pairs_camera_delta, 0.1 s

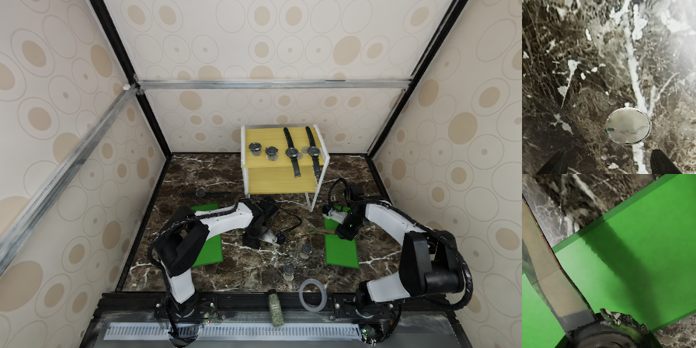R 336 237 867, -1 58 81, 63 -63 46, 44. L -20 266 861, 4 61 79, -30 77 -57, 58. Camera 876, 1 -64 -77

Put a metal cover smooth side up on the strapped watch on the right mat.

R: position x=-1 y=+19 z=-3 rotation rx=-4.1 ry=+0.3 rz=-0.2 grip=-5 | L: position x=-10 y=+11 z=-3 rotation rx=-2.4 ry=-1.9 rz=+3.4 grip=-1
